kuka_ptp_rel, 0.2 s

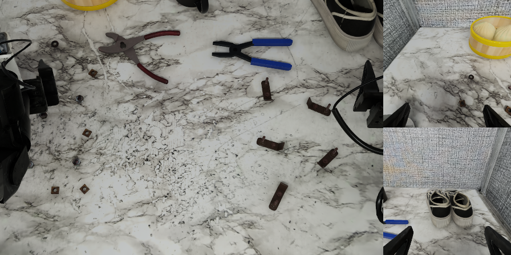R joints 0 79 11 64 1 -1, 359 -307 157, 100 -2 -7, -1 -100 3, 91. L joints -4 81 27 25 -19 -1, 382 333 105, 85 26 -45, 22 -96 -14, 91. Camera -1 9 858, 35 2 -94, 1 -100 -1

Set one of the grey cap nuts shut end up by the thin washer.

R: PTP_REL {A1 1.03, A2 -3.36, A3 0.98, A4 -6.76, A5 1.04, A6 0.16}
L: PTP_REL {A1 -0.71, A2 -1.56, A3 2.02, A4 -6.46, A5 0.18, A6 -0.90}
